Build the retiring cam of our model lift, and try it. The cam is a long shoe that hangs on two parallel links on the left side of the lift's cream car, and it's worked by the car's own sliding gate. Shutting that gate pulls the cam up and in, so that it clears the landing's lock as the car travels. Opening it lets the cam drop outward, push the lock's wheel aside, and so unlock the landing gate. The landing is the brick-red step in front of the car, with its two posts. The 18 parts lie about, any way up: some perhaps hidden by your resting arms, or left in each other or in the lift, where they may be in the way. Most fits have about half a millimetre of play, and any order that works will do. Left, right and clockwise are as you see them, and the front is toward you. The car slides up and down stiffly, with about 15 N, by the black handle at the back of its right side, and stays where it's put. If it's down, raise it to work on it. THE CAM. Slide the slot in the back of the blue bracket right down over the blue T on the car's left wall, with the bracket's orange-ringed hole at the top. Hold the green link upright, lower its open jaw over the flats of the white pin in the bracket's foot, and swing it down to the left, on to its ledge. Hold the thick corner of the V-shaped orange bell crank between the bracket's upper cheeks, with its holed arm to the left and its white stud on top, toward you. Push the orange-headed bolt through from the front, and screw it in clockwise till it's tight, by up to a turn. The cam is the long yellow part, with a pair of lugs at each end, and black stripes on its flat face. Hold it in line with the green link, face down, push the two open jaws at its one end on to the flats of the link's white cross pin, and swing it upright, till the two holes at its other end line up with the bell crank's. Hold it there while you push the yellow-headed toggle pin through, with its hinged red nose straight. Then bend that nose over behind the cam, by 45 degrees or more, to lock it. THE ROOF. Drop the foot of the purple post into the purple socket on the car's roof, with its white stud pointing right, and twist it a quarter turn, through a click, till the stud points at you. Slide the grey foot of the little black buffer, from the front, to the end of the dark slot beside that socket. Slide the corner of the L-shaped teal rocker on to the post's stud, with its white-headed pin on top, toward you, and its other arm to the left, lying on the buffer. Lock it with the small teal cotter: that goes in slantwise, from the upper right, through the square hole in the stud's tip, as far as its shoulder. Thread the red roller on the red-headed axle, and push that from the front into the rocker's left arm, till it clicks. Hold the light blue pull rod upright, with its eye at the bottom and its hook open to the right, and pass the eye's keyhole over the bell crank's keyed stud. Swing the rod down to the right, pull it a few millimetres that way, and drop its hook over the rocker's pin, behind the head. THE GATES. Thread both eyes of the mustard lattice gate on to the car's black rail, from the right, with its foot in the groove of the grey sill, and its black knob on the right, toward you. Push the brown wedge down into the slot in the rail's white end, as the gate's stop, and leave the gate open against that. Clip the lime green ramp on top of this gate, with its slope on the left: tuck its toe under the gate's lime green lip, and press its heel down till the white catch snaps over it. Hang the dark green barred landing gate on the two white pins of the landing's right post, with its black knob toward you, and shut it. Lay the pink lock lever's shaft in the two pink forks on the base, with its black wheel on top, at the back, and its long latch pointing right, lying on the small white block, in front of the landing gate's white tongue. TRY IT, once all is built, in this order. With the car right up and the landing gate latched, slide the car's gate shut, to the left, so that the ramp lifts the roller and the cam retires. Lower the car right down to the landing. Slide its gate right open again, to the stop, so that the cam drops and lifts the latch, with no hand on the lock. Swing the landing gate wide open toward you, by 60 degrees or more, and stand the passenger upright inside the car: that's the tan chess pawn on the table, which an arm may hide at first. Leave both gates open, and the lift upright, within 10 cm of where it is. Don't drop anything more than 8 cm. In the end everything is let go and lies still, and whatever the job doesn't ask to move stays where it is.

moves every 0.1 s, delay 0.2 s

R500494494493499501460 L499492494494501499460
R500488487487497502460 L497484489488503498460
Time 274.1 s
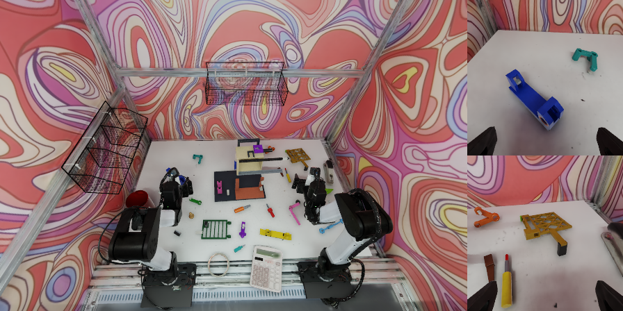C551 R592700383515527595599499485091 L433702377485541590599503515092

R500478482481496502460 L496474484482504497460
R500476481478495503480 L496471483478505496479
R499487477472495503489 L499482477472506496488
R498500471466494503500 L500496470468507495500
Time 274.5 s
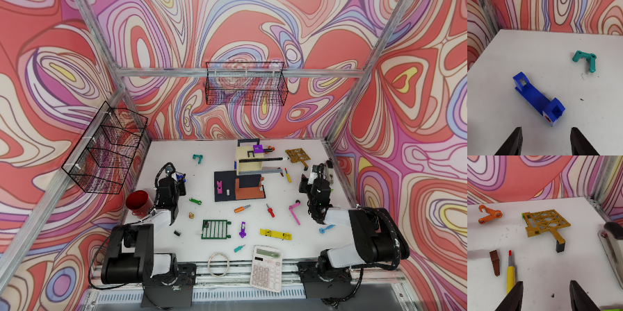C551 R592693380512535593599499487038 L431694375486546588599501515038

R497505466463494503500 L501500465466508495500
R497500464464494503500 L501495464466508495500
R497495462466493503500 L501486464468509495500
R497491461468493503500 L502483464469509494500
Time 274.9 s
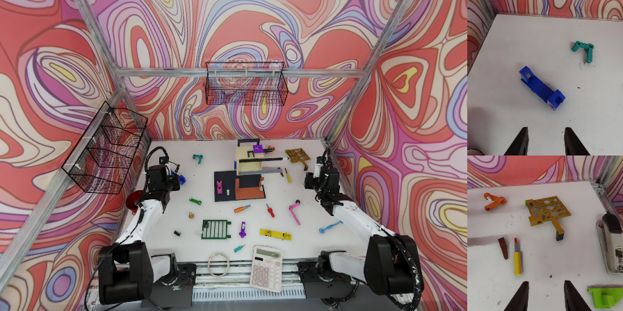C551 R593686375507560580600500492032 L429685370492568573599500510032

R497488460468493503500 L502489464469508494500
R497487460468493504500 L504494463470508494500
R497494465472493503500 L504499468476507495500
R497501469477494502500 L504501474482505496500
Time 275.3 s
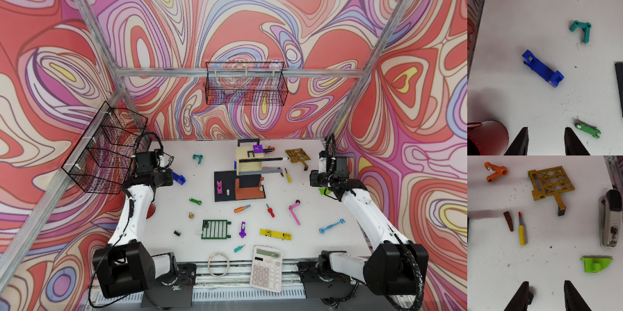C551 R593678368501578562600502496032 L428676365499583556600498505032

R496504473482495502500 L503502480487504497500
R497500479486496502500 L502500486491503497500
R498494484489497502500 L500497490494503498500
R498491487491497501500 L499495492495503498500
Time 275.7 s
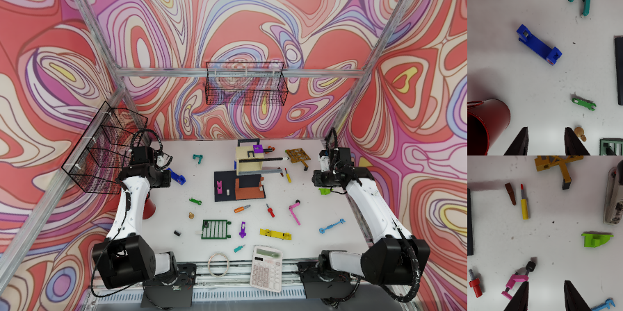C551 R592678362498588547600503499032 L428677360502589545600496503032

R498493490493497501500 L500495495496503499500
R499496492495497501500 L501496496497502499500
R499498494497498501500 L502497496498502499500
R499497496 L502497497
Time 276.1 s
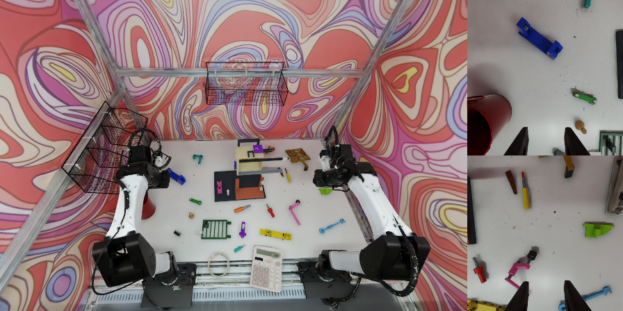C551 R592677359496592540600504500032 L427676358503591542600496502032

R499496498 L502497497
R499496498 L502497497
R499496499 L501497498
R499497500 L501497499
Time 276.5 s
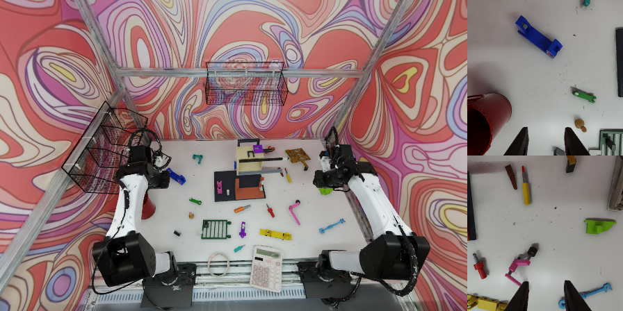C551 R592677358496592539600505501032 L427676358503591541600496501032

hold
hold
hold
hold
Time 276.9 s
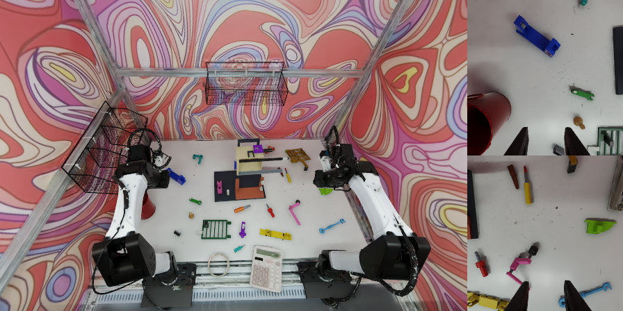C551 R592676358495592539600505501032 L428675357505591540600495500032

hold
hold
L502502502499503501521
L506504504498506503521
L507507506497511506512
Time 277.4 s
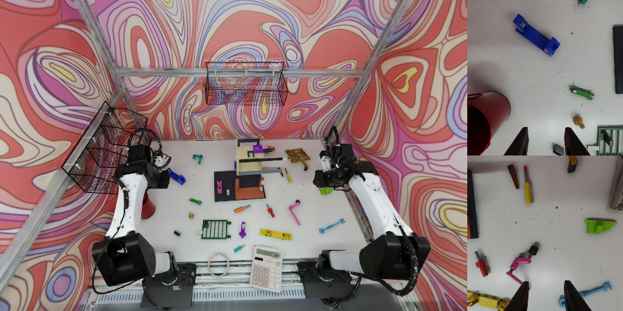C551 R592676358495592539600505501032 L428675357505592540600495500041

L506509507496514508500
L504510507495517510500
L502510508495519512500
L502512508494521513500
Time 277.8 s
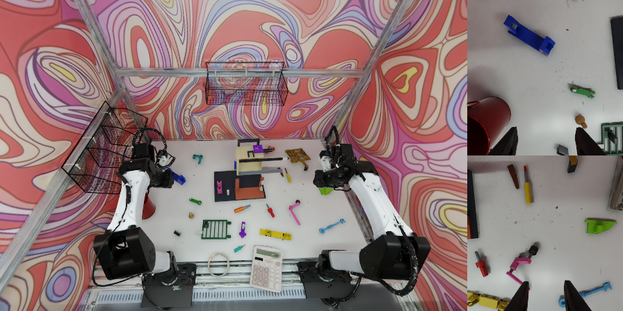C551 R592676358495592539600505501032 L430678360506593536599499488052

L503513508494522514500
L502513508493523515500
L502513508493524516500
L502513508494524516500
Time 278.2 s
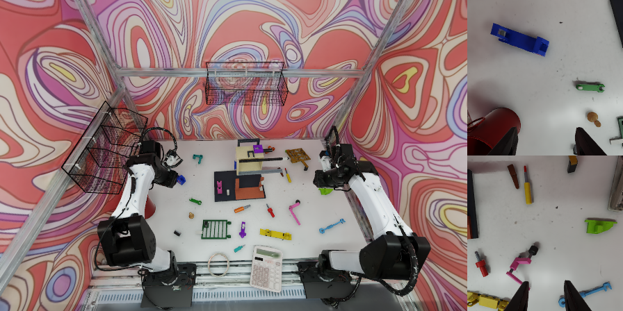C551 R592676358495592539600505501032 L431682363503596529594507467052

L501514508493524516500
L501514508493524515500
L501513509493524515500
L501513508493525515500
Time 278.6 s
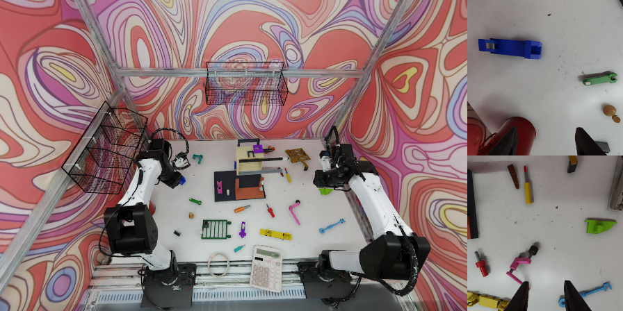C551 R592676358495592539600505501032 L433686366497597523582516445052

L501513508493525516500
L501513508493525516500
L501513509493525516500
L501513510494524516500
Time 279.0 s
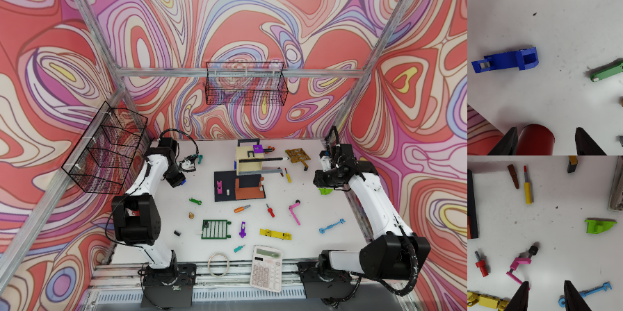C551 R592676358495592539600505501032 L435691370490598518564520426052

L501513511494524515500
L501513511494524515500
L500512512494525516500
L501512512494525516500
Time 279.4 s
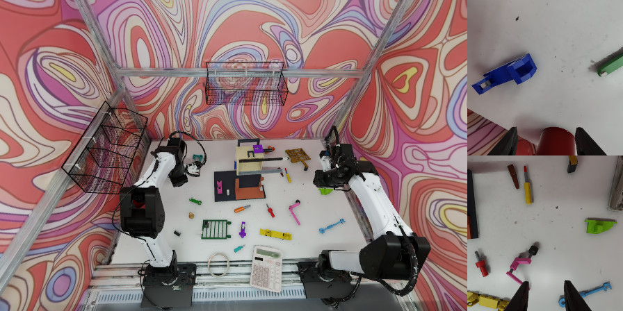C551 R592676358495592539600505501032 L436695372483597515541521411052

L501513512494525516500
L501513512493525516500
L501513512493524516500
L501512512493524516500
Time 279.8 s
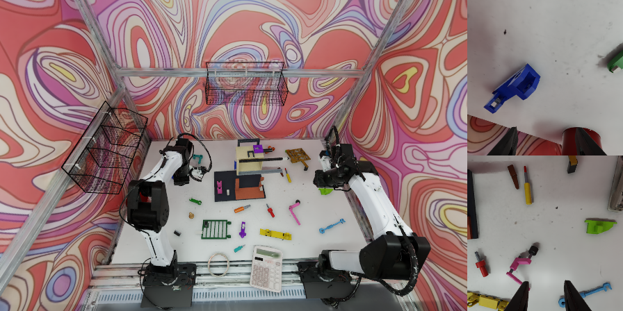C551 R592676358495592539600505501032 L438700376474595515515519403052

L501512511494524516500
L501512511494524515500
L500512511494523515500
L500512510494522514500
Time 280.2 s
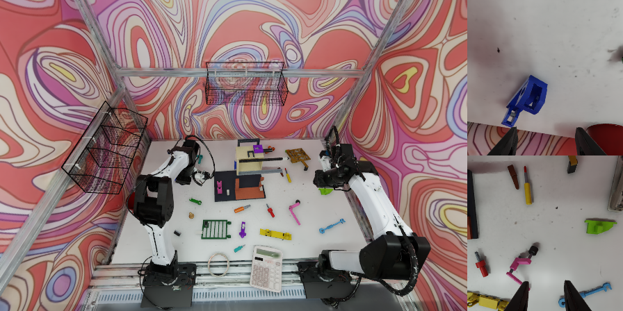C551 R592676358495592539600505501032 L439703380466593517490514401052

L500512509493521514500
L500512507494520514500
L499512506494518513500
L496511503496513511500
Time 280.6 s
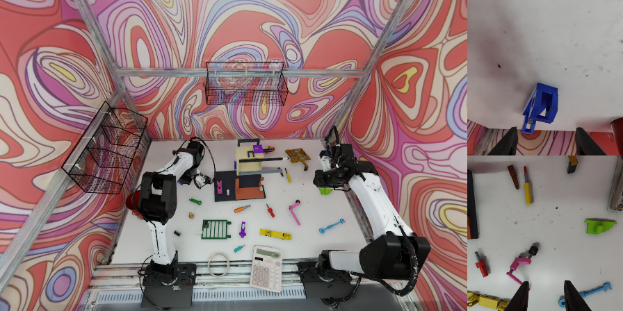C551 R592676358495592539600505501032 L440707384461590520468507405052

L493512499496508508500
L491514496496505507500
L491516494496503506500
L491517493496502505500
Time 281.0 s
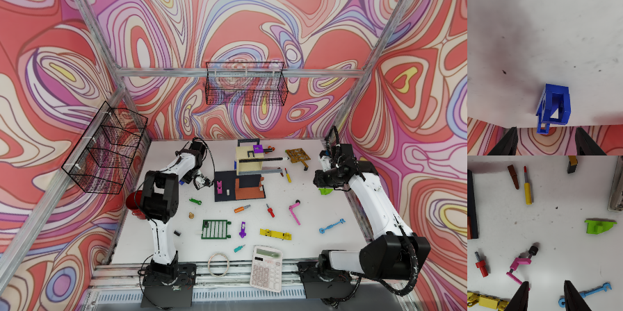C551 R592676358495592539600505501032 L440707386458588524459505409052

L491516492496501505500
L491513492496500504500
L492511492496500504500
L493510491496500504500
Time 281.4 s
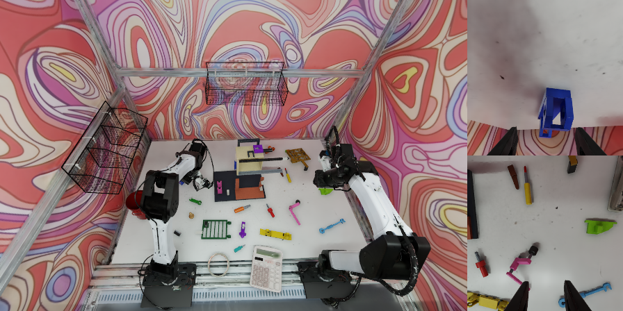C551 R592676358495592539600505501032 L440710387458587524456504410052

L494510491496500504500
L494510491496499504500
L494510490496499504500
L495509491497499503500
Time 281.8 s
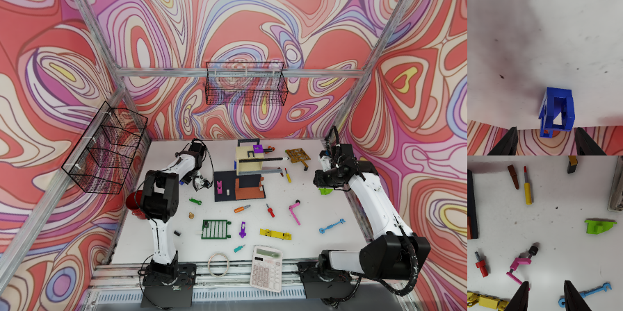C551 R592676358495592539600505501032 L439710387458587525455503411052

L496505494498499502500
L498501498
hold
hold
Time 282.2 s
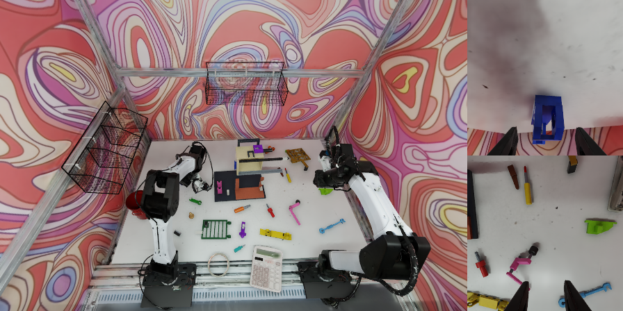C551 R592676358495592539600505501032 L438712385455587521456499410052

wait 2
L496505502
L492510504
L492512504
L493514503500500501500
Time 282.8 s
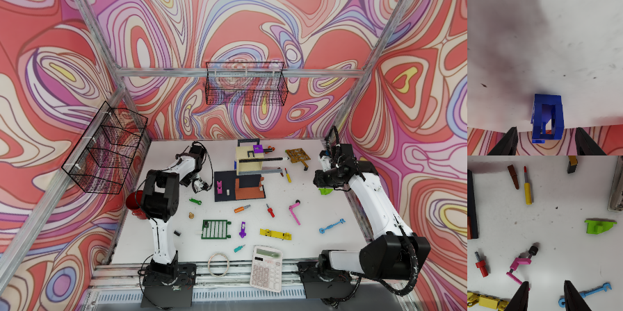C551 R592676358495592539600505501032 L437713385455587522457500410052

L496512502
L496510503
L495508503
L495508503
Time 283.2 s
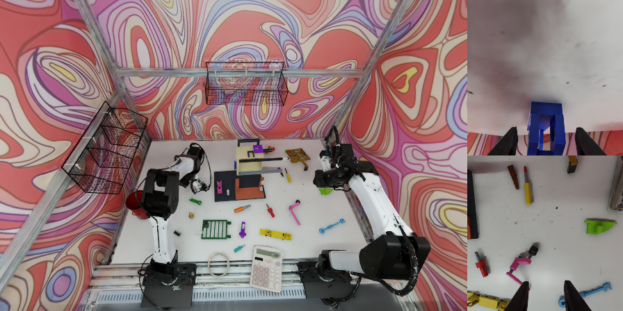C551 R592676358495592539600505501032 L435717386454586521458500409052

L496509503
L496510502
L498508501
L499505501
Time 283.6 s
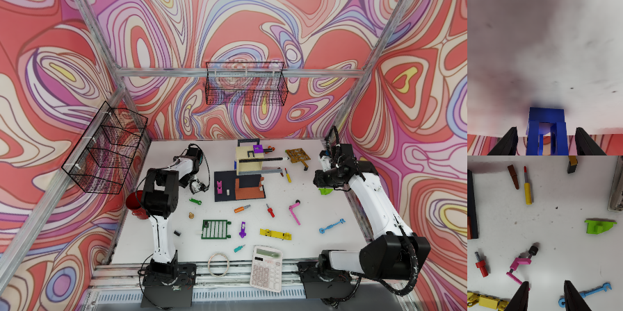C551 R592676358495592539600505501032 L433719387454586521458500409052

L500502500
hold
hold
L501502500
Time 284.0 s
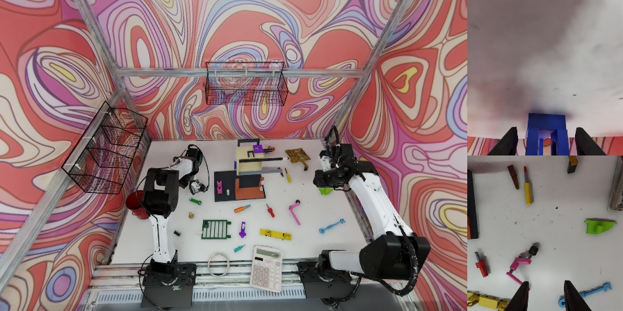C551 R592676358495592539600505501032 L432719387454586522458500409052

hold
hold
hold
L500501499499500500460
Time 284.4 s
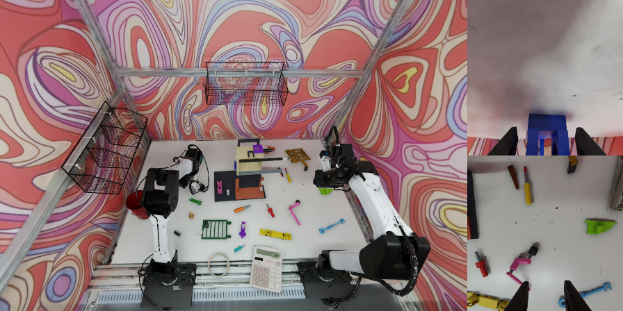C551 R592676358495592539600505501032 L432720387454586522457500410052

L500501499499500500460
L501501499499500500465
L501500499499500500466
L500501499499500500466
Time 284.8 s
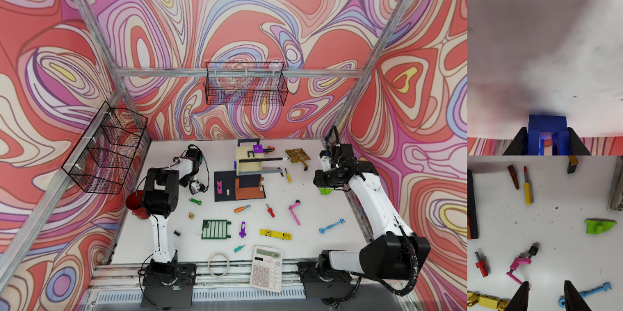C551 R592676358495592539600505501032 L432720387454586522457500410034

L500501499
L501500499
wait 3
L500489499
L500477499
L509466497501500495490
L518456499504500489490
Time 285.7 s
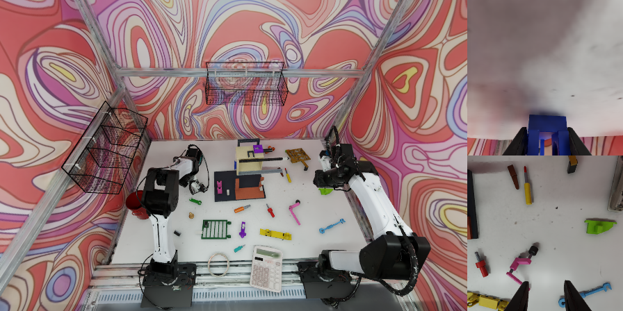C551 R592676358495592539600505501032 L432719386453586519457497410034

L530444497506499482490
L537433495508498477490
L539427495509495474490
L536428492508492473490
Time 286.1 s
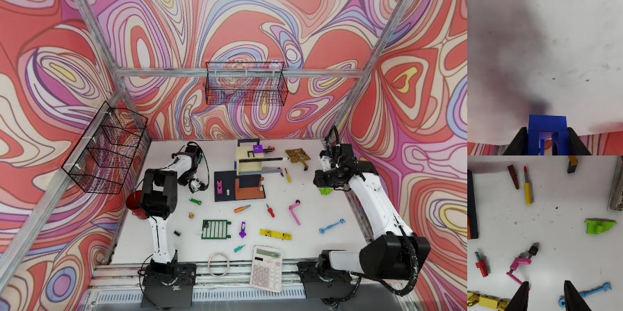C551 R592676358495592539600505501032 L437710384463592517457499410034

L527434494506487474490
L520439496505484475490
L516446499503483475490
L511451501502481476490
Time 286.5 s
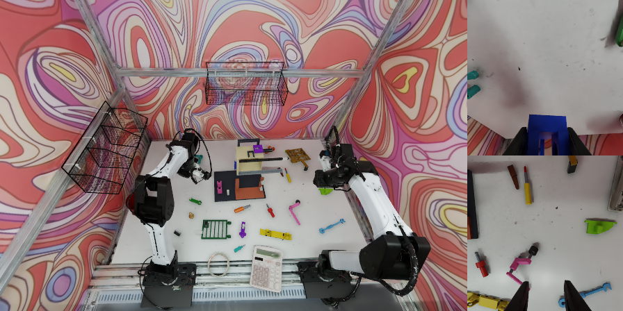C551 R592676358495592539600505501032 L445694383481596519463511408034

L514460503500482475490
L519470503498484474490
L528477502497487473490
L533477501497489472490
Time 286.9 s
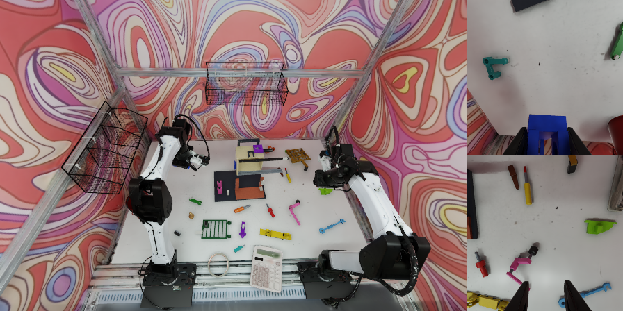C551 R592676358495592539600505501032 L448679386500598519485519403034

L539473502498491470490
L542470503499492469490
L545468502499494469490
L547467501498495468490
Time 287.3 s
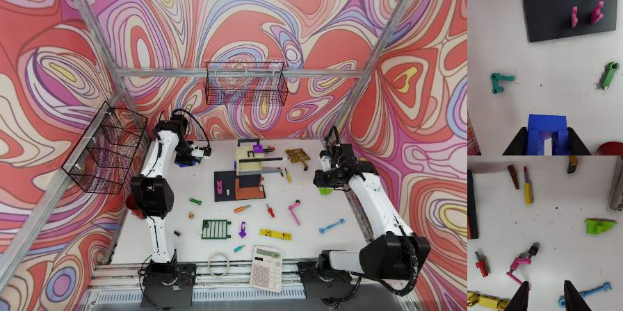C551 R592676358495592539600505501032 L456675387522596515497516401034

L550464500498497468490
L551461499498498467490
L552458497498499467490
L554455496498500467490
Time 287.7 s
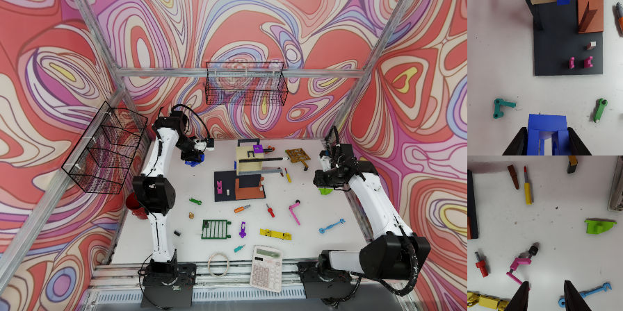C551 R592676358495592539600505501032 L467669387545589513506512401034

L554451495498501467490
L552449495497501466490
L547448494497501468490
L542449493497502470490
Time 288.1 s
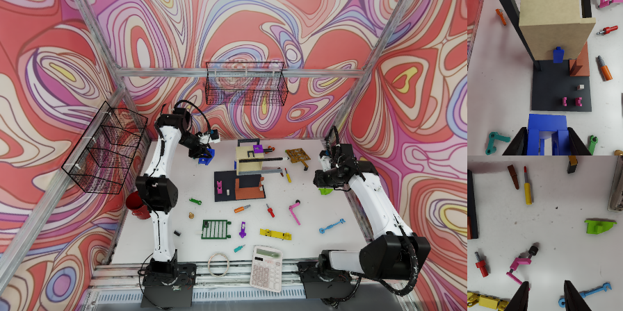C551 R592676358495592539600505501032 L480660386566575510508506401034

L536454493498502474490
L532459493499503477490
L526468495500502483490
L522473497502502487490
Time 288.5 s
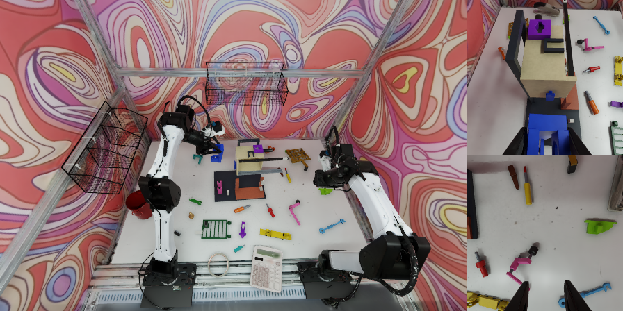C551 R592676358495592539600505501032 L489652385579561506509498400034

L520476499504502490490
L518478500505502491490
L516479500505501492490
L512479501505501492490
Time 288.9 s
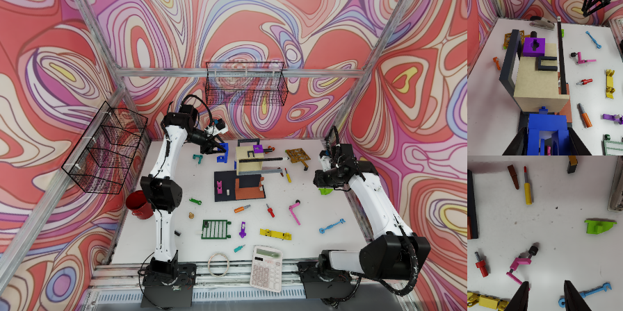C551 R592676358495592539600505501032 L494650384582557504508495400034

L509480500505501492490
L507480499505502493490
L507480499505502493490
L507480498505502493490
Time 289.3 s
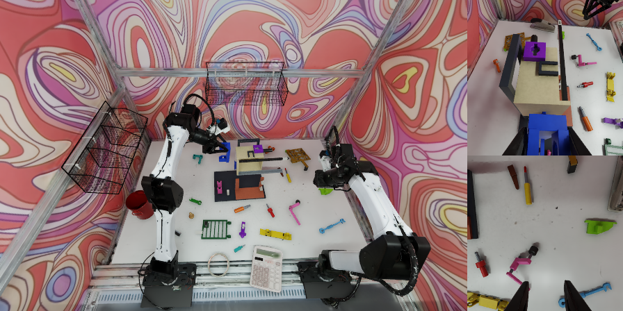C551 R592676358495592539600505501032 L495650385582557504509495401034

L507482498505502494490
L505485498504501495490
L503488498504501497490
L501490497503500498490
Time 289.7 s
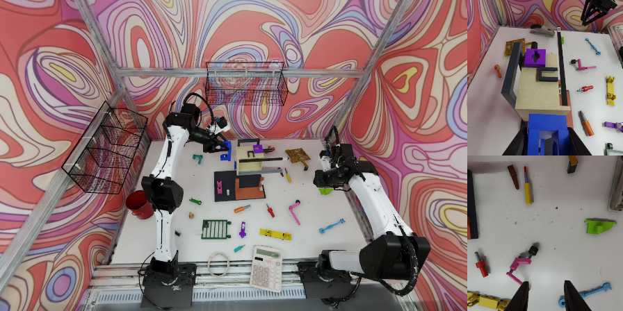C551 R592676358495592539600505501032 L497648385585553504507496400034

L499492496
L499495496
L499498498
L499503500
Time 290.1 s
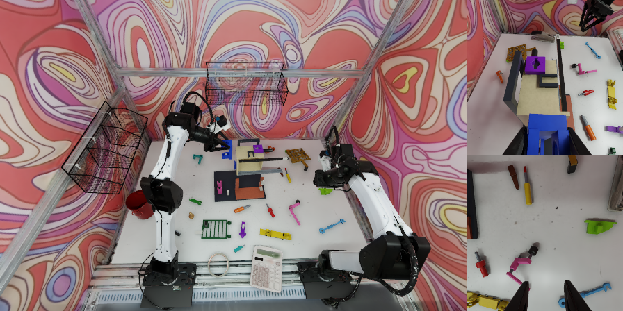C551 R592676358495592539600505501032 L497644384586551506507499400034

L500505502
L500505501
L500504501
L500504501
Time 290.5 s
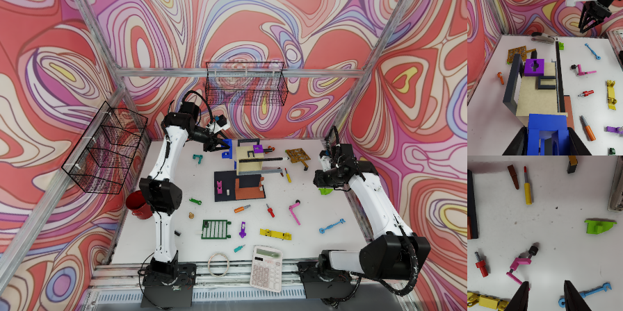C551 R592676358495592539600505501032 L497644384586550506507499400034

L500502501
hold
hold
L500501501494500500490
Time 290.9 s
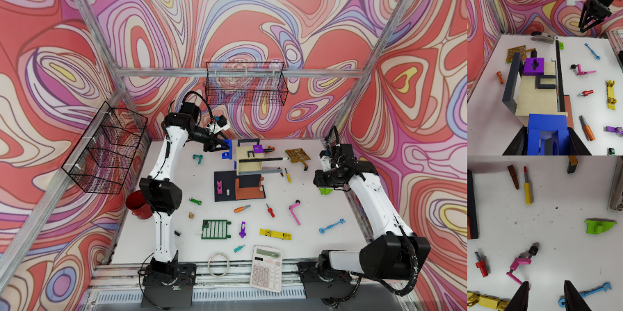C551 R592676358495592539600505501032 L497645384586551506507499400034

L501501500488500500490
L503504501485500500490
L504514498481500500490
L506521494481501500490
L508518496486501500490
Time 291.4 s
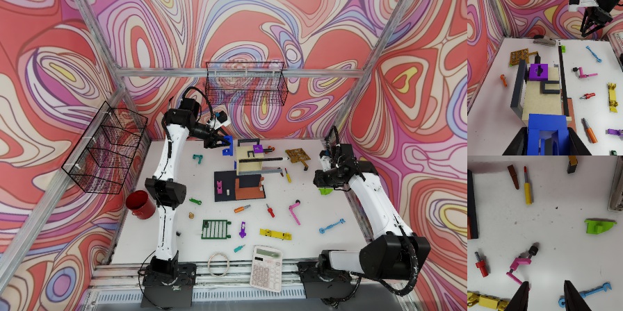C551 R592676358495592539600505501032 L498643385586550505508495400034

L508515498491502500490
L506511500493501500490
L505511500495501499490
L505511501495500499490
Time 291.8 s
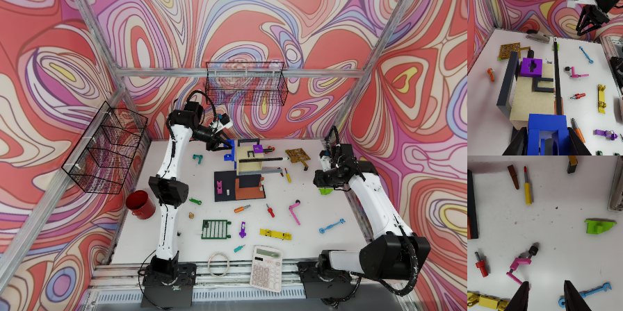C551 R592676358495592539600505501032 L500646384586551500507487401034

L506513502496500499490
L506505501
L504497499
L503497500
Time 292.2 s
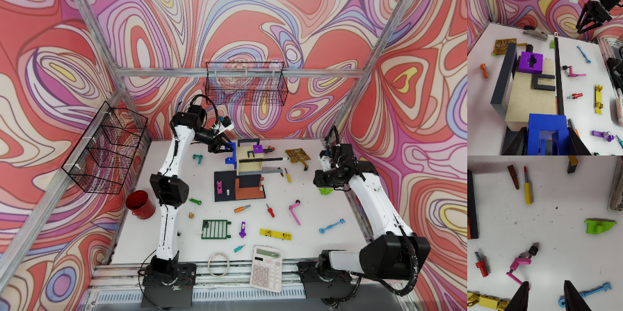C551 R592676358495592539600505501032 L501651385586550497508482402034

L500497500
L500496500
L500496500
L500496500
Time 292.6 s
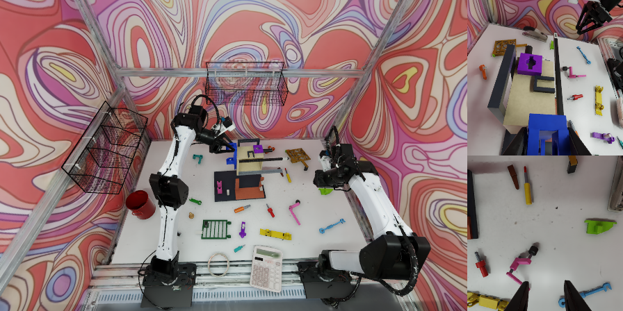C551 R592676358495592539600505501032 L502651385586550497508482402034

L500496500
L500496500
L500496500
L500496500
L500496500
L500497500
L500498499
L500498499
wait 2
